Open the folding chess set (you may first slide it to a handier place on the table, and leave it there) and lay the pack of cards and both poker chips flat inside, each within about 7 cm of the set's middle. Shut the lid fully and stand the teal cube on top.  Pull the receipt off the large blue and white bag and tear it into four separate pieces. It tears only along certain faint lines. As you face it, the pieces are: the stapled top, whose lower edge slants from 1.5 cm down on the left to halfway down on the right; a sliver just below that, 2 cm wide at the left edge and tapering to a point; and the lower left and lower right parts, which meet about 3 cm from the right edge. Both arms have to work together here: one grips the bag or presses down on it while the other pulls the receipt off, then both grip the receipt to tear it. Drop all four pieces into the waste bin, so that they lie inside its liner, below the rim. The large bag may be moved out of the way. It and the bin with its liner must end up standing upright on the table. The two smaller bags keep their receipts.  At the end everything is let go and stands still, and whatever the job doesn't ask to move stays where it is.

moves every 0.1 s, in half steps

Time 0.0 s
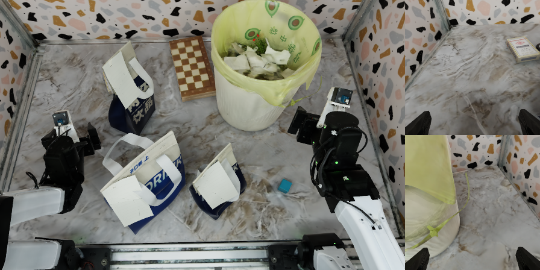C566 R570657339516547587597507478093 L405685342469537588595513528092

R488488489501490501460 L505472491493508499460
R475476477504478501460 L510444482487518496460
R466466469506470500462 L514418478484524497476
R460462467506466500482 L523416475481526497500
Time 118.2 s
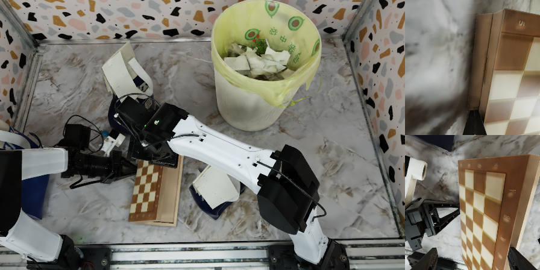C566 R464677316471595508595529494075 L452703315581558508557419508000

R514478496 L490508505
R514478496 L490508505
R514478496 L490508505
R514478496 L490508505
R514478496 L493506502
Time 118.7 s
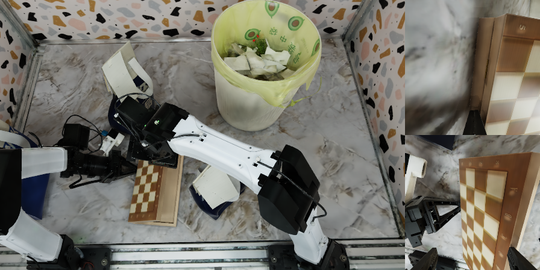C566 R464677315471595508595530494075 L451703316581558508557418508000

R515480498 L494506500
R514488499 L496504499
R514498499 L497504500
R513506501 L497504500
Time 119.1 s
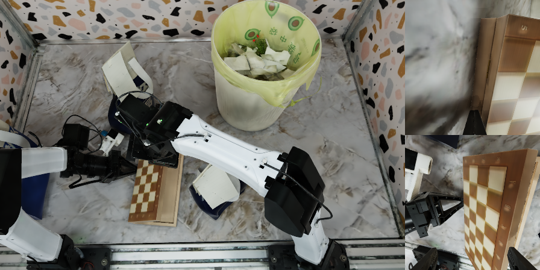C566 R464674314469595507595532494075 L451704316581558508558419508000

R510506501 L497504500
R507506504
R504504504
R502504504
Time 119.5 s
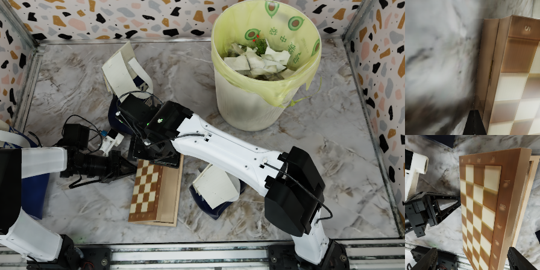C566 R465674314470595507595530494075 L450704316580559509559419508000

R500504503
hold
hold
hold
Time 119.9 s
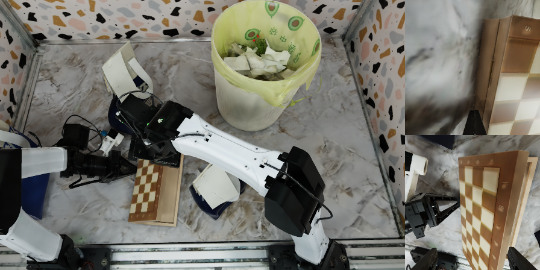C566 R466674315470595507595530494075 L450704316580559509559419508000

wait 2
R510516498
R521530495
R522542496500500497500
R511536502
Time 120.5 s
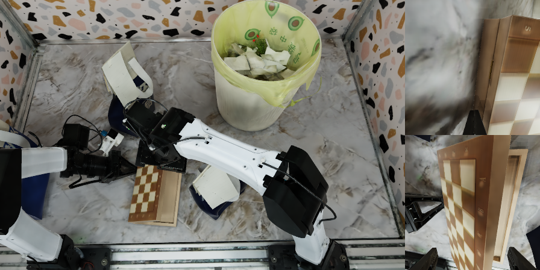C566 R470681313475597505597525493075 L450704316580559509559419508000

R488530511506498508500
R479536511506498508500
R479524511506500508500
R484512509505500507500
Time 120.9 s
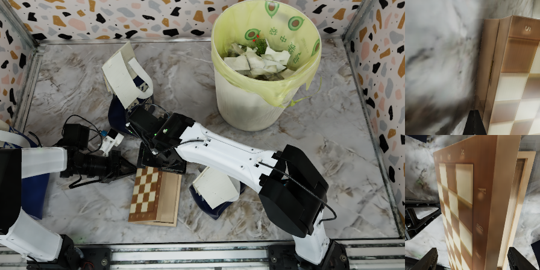C566 R469685314473596507596528494075 L450704316580559509559419508000

R475496507
R466484505500500506500
R445464507500500508500
R432454504499500513500
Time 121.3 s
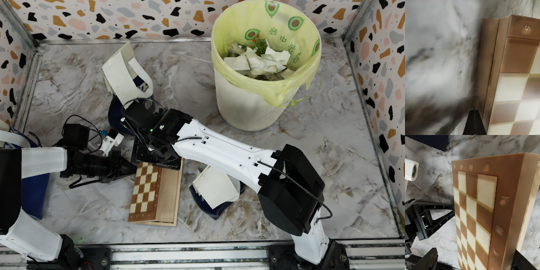C566 R464680316469595509595532494075 L450704316580559509559419508000

R422454497498500514500
R416458495497500516500
R437474492496500513500
R430484494495500514500 L504496498
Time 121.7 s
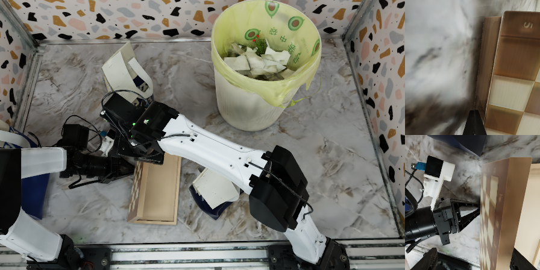C566 R454673317463592511593537496075 L450705316579560509560420508000

R422488495494502516500 L506494500
R427492494494500516500 L506494500
R429496493495500517500 L476490503500488497500
R434502492495500514500 L444486506500476497500
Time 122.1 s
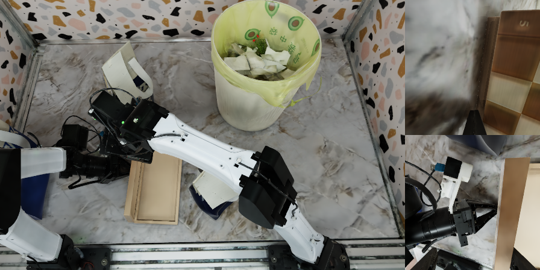C566 R448671318460591511591541495075 L449705316579560509560420509000

R433500494495500514500 L435486506501472499500
R429504493497498516500 L429482520506472505500
R432508493497500516500 L429482528509476514500
R442508493495500514500 L445486526508482515500
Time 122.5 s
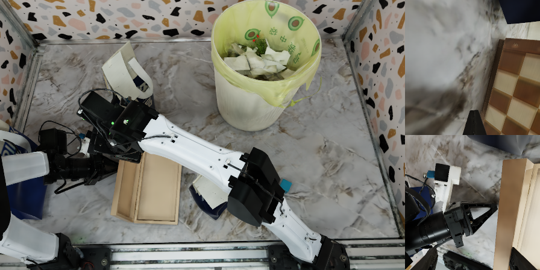C566 R439671318455588511589546495075 L437702318577560524556420520000

R454508494495500512500 L454490542512492529500
R467506492496500510500 L465490560515502540500
R491486492496500507500 L455488575520504550500
R509468492496498507500 L446486575522504557500
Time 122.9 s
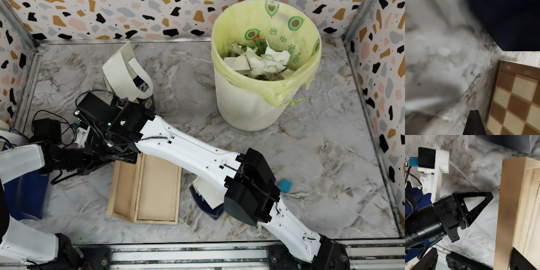C566 R437672318454588511588547494075 L433700326568568528566427516000

R529448488496498507500 L434490567520504558500
R549428487498498509500 L430488561517504559500
R543424490500498508500 L439490547515504549500
R555438493500498508500 L439488547515506546500
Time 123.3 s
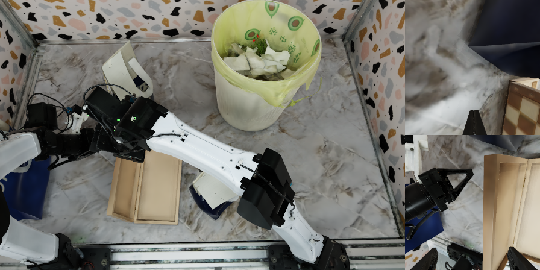C566 R444664317452587510587549494075 L425698335553578533581442509000

R566464492500498506500 L436486548514506545500
R570488488 L436484553515506543500
R561466501503490505475 L438484560514506542500
R550442513509482511475 L438486560512506540500
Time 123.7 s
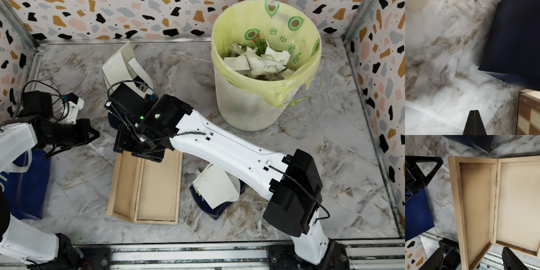C566 R456663315455589509589545492063 L420695341543583536588453503000

R553430515515478510487 L436484563512506540500
R543450506510480507500 L447488547510504533500
R549454499509478502500 L450486550510504533500
R554458500509476502500 L451486555510504533500
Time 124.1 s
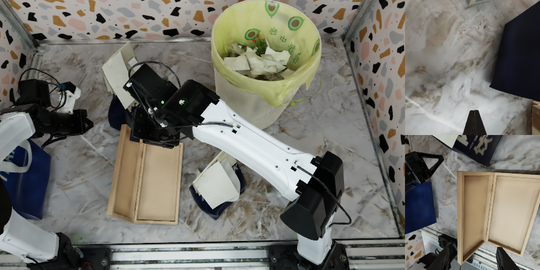C566 R464653320451586512587549503051 L414693349533586539594465497000

R567454500509474502500 L447480571513504533500
R552460498506480503500 L458482556512502529500
R554456497507480504500 L461482556513504528500
R556460494507478504500 L461482562512504529500
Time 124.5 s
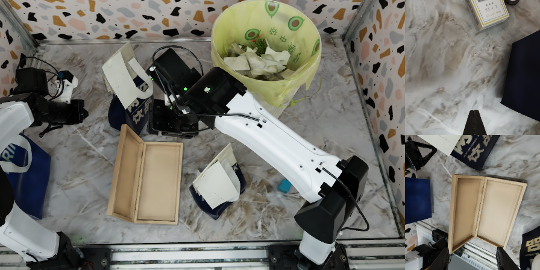C566 R474647322450586512587548512051 L410690357527586543596474493000

R566454495510474504500 L458478577515504532500
R553462494509480505500 L464480562513502528500
R553464491509478505500 L468484560513502528500
R559468488510476504500 L470486567513502528500
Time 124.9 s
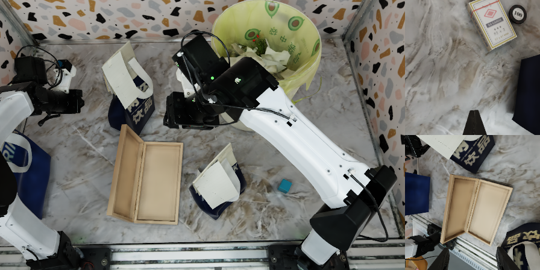C566 R484641324449585514585548521051 L407688366520586547598483489000

R569464489512474505500 L465484584514500529500
R552470490509480505500 L470484567513500525500
R553470486510478507500 L478488561510494522540
R556474483512474505500 L486492560507490519540
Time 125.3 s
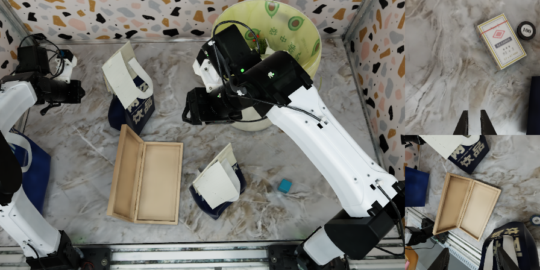C566 R495636324447583515583547530051 L405688374515586549599490488025

R568474481513472506500 L491494570507486519540
R550476486510478507500 L490494553505486515540
R550478480513474506500 L491498546501482511532
R554482476516470506500 L496500547498476509513
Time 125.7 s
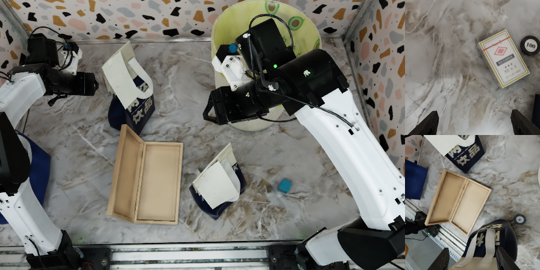C566 R506633324445582517580545540051 L407688382511586550599493491076

R569486473519468506500 L503502556498472509500
R578488473524466506500 L513506557495470506500
R573492469529462507500 L514510556493466505500
R556500470524462506500 L507508549495468503500
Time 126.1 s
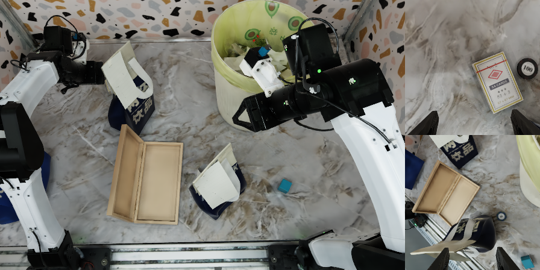C566 R521632322444580521576539553051 L412689391507587549600491500076

R551514473529460504500 L507510549493464505500
R548526476531458504500 L510512552492462503500
R534526480526464504500 L505510545495468506500
R526530489530462505500 L497510521495476506500
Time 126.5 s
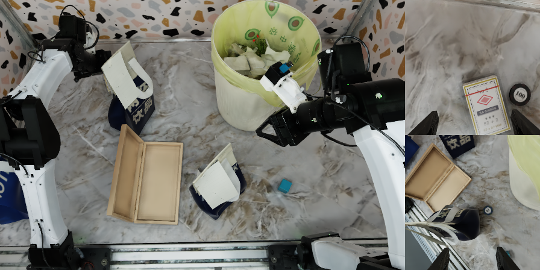C566 R532637319443579522569531566051 L416691399504588546599489512076

R520542496533460505500 L486508501495482509500
R517544499529464507500 L479500503499486510500
R512550508532466507500 L479496508502490510500
R504552514534464507500 L479496511505490510500
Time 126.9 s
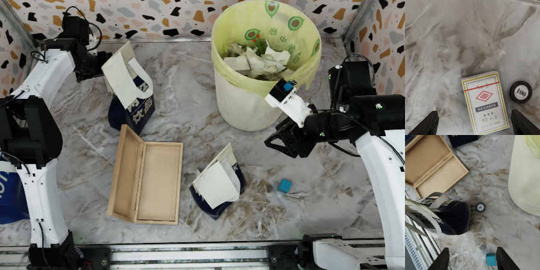C566 R538648318441578522559523577051 L416692397502590544598490516076

R501564514534466507500 L481494512505492510500
R495566520532466507500 L484494512505494510500
R490568523532468507500 L487496512505496507500
R484568526532470507500 L492498509
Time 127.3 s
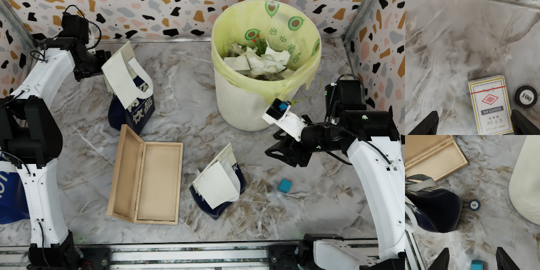C566 R539661318440577521548514587051 L414691398498589545598493519076

R484546524523478507500 L497500506
R477546525520480510500 L500500506
R472552526520480510500 L502498504
R466572520516478512500
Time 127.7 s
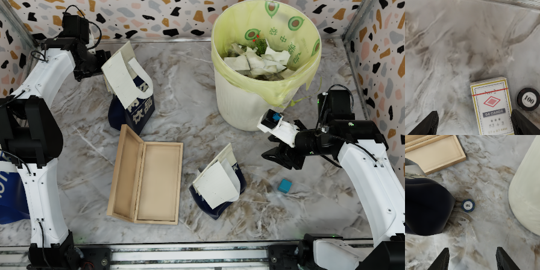C566 R538672320439576522540506591051 L414692398497589545598494519076

R468552515513482512500
R463548518515480516500
R457548518518478522500
R460544512514480520500
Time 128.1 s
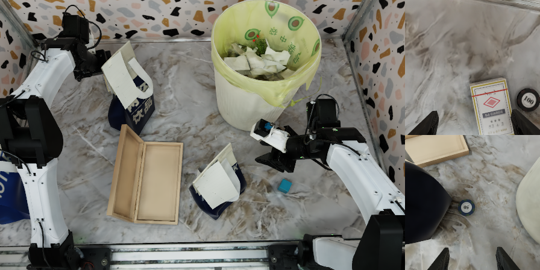C566 R536683322435573520533504594051 L414691399497589545598494519076

R459544509511480523500
R458532511513480525500
R458534508511480526500
R466520502507484522500
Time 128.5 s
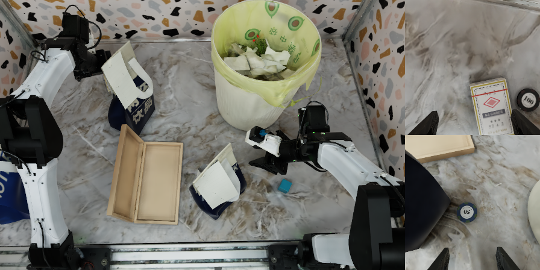C566 R533690323430570518527502596051 L414691399497589545598494519076

R469512502507484522500
R469508502507486522500
R469514496504486522500
R471514493501488520500
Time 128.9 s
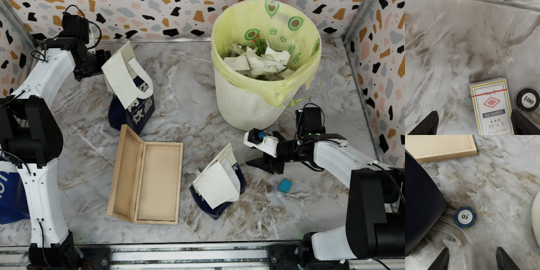C566 R531694324426565517523501597051 L414691399497589545598494519077

R473512492501488520500
R473508492502488518500
R474510490500488518500
R475510489500488518500
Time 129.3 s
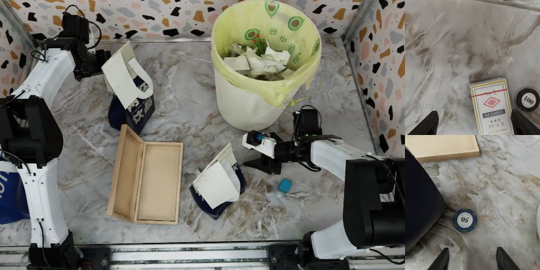C566 R529696325423562515519500598051 L414691399497589545598494519077

R478506488499490516500
R479500487498492514500
R482496487498494514500
R482496487496494513500
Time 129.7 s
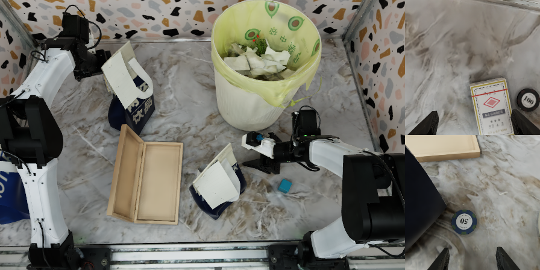C566 R529697325422561515518498598051 L414691399497589545598494519077

R484496485496494513500
R484496485495494512500
R485498487495494512500
R490498491496496507500
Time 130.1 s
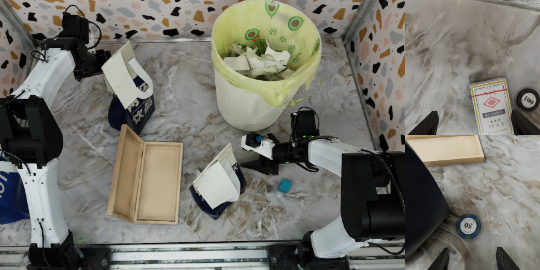C566 R527697324420558513516501599051 L414691399497589545598494519077

R494498495
R497498497
hold
hold
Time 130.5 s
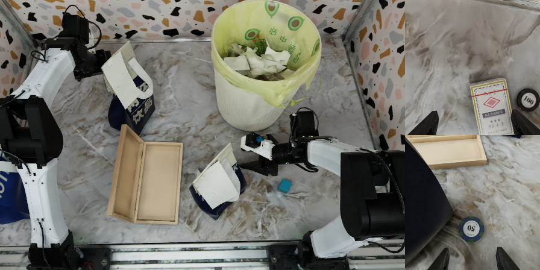C566 R526697323419557512515501599051 L414691399497589545598494519077

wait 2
R482508502499500489500 L515508508496500499500
R461518505497500479500 L531516517491502498500
R448526510497502470500 L545526522487502496500
R454526521497506468500 L551542508480502498500
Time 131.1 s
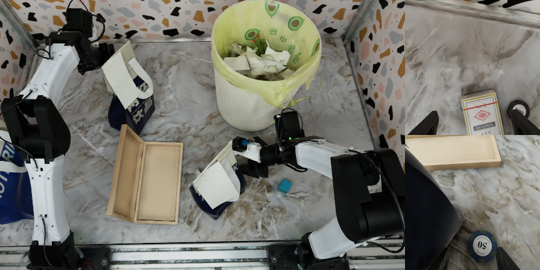C566 R518699320422563506509502600051 L417690405498588547598493518077

R475520531498512472500 L541544491479502500500
R494516537502514480500 L520548478480500498500
R506516532501514487500 L503548470484498499500
R507518528502512491500 L499544477487498499500
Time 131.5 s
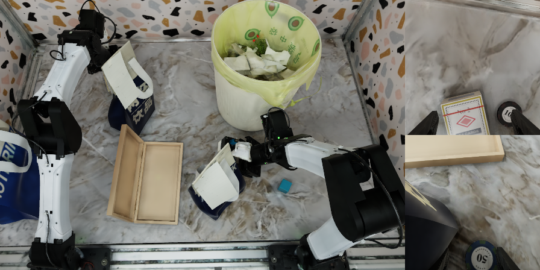C566 R515701322428569506511503599051 L422695405499590543598493516077

R507514525503508494500 L498544482492498500500
R504512522504506496500 L497522495
R507512517503506494500 L497524495
R508514515501506493500 L496514496
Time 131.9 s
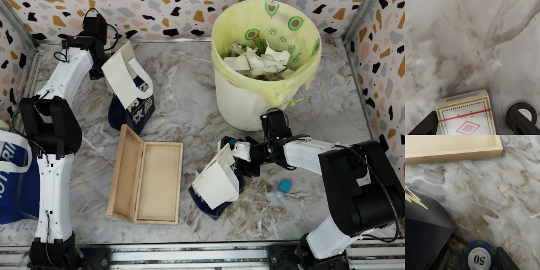C566 R516703323428569507512503599051 L422702403499592539598494517077

R512518511500508492500 L497512497
R513522509498508490500 L497512497
R512518508500506492500 L496502499
R512514508500506492500 L497494500
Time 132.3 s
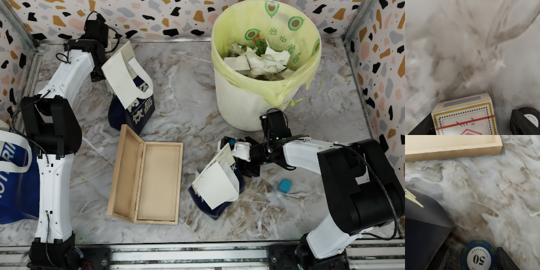C566 R516704323429570507512503599051 L422704403499592539598494517077

R510514507500506492478 L497496497501498499467
R510514507500506492478 L496496496500498500467
R512514505498506493489 L497494495499498499482
R510514504498506493500 L495496493499498499487
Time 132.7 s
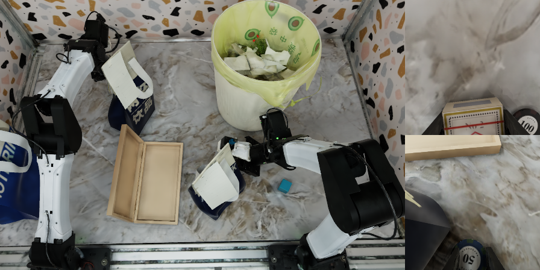C566 R516704323429570508513502599029 L422704404499592540598494517057

R510514504498506493500 L495496493499498499487
R510512504498506493500 L495496493499498499487
R509512502498504493500 L495496493
R509512502498504493500 L495496493
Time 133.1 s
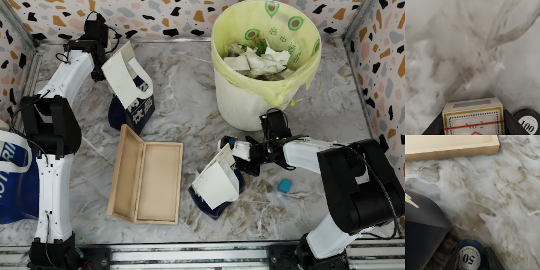C566 R516704324429570508514503599029 L422704403499592540598494517057

R508510500500502494500 L497496495
R508510500500502494500 L497496495
R508510500498502493500 L497496495
R508510500498502493500 L497496495
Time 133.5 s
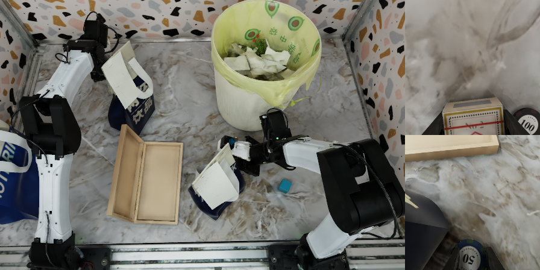C566 R516704324429570508514503599029 L422704403499592539598493518057

R508510500498502493500 L498496496
R508510500498502493500
R508510500498502493500
R508510500498502493500 L501496501
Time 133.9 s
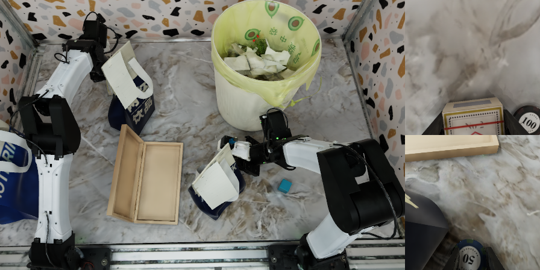C566 R516704324429570508514503599029 L422704402499592538598493518057

R508510500498502493500 L503496503
R508510500498502493500 L502496504
R508510500498502493500 L502496504
R508510500498502493500 L502496504
R508510500498502493500 L502496504
R508510500498502493500 L502498504
R508510500498502493500 L502496504
R508510500498502493500 L502496504
R508510500498502493500 L502496504
R508510500498502493500 L502496507
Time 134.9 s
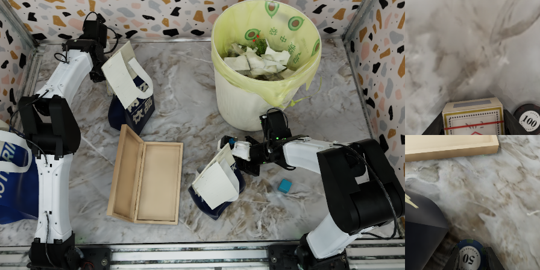C566 R516704324429570508514503599029 L422704402499593538598493518057

R508510500498502493500 L502496507
R508510500498502493500 L502498507
R508510500498502493500 L502498507
R508510500498502493500 L500498506
R508510500498502493500 L502500504
R508510500498502493500 L502500504
R508510500498502493500 L502500504
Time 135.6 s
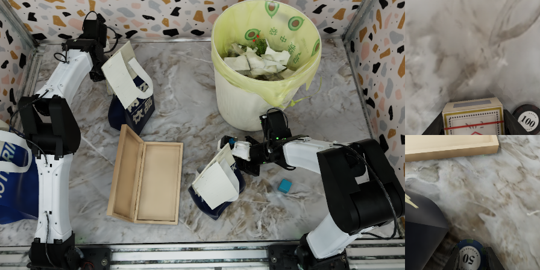C566 R516704324429570508514503599029 L422703402499592538598493518057

R508510500498502493500
R508510500498502493500
R508510500498502493500
R508510500498502493500
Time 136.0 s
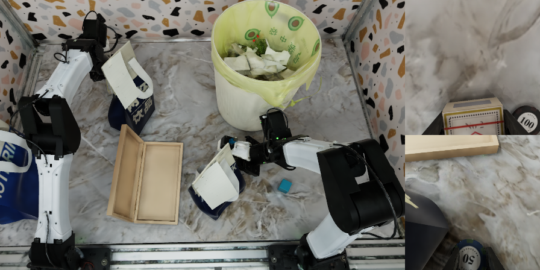C566 R516704324429570508514503599029 L422703403499592539598493518057

R508510500498502493500
R508510500498502493500
R504498501503502497500
R500486500506500500500
R500484500506500500525
R500482500504500498525
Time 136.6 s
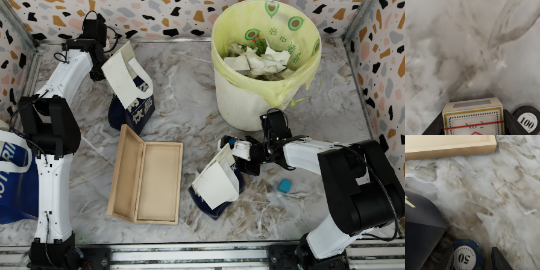C566 R516704324430571510515501599041 L422703403499592539598493518057

R503486494503500500513
R505486488
R504486487
R501486490
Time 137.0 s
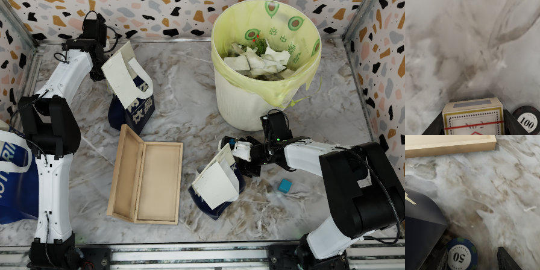C566 R517704324431571511516500599053 L422703403499592539598493518057

R500486492
R498486493
R498486493
R498486493
R498486493
R497488497
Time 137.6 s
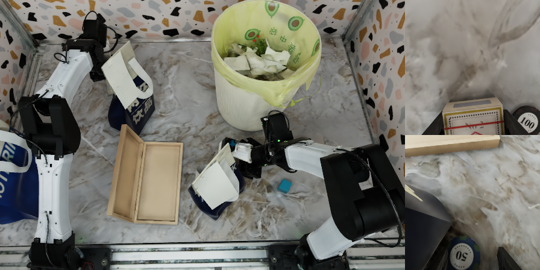C566 R517704322431572510516502599053 L422703403499592539598493518057

R495486503504496504500
R495488506504498504500
R495488506503498505500
R495490506
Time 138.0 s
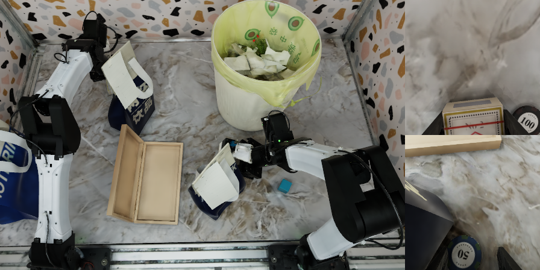C566 R518704322431572510515501599053 L422704403499592539598493518057

R495492506
R495492506
R495494506
R496494507
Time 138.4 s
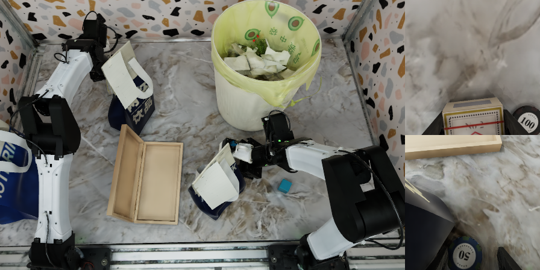C566 R517703322430571509514501599053 L422704403499592539598493518057

R496496507
R497496506
R499500504
hold
hold
